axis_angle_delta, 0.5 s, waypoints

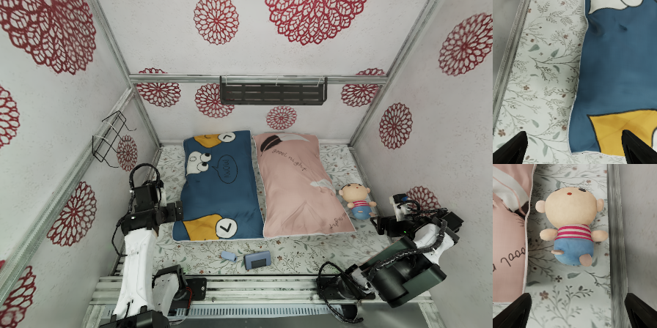R 214 -480 143, 69 6 -73, 8 -100 0, 92. L 234 359 173, 56 10 -83, 17 -99 0, 92. Camera -127 64 892, 64 -1 -77, -1 -100 1

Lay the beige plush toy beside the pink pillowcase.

right position: -0.2 0.5 0.8; rotation: 0.97 0.14 0.22 0.9; gripper: 9.3
left position: 0.0 0.0 0.0
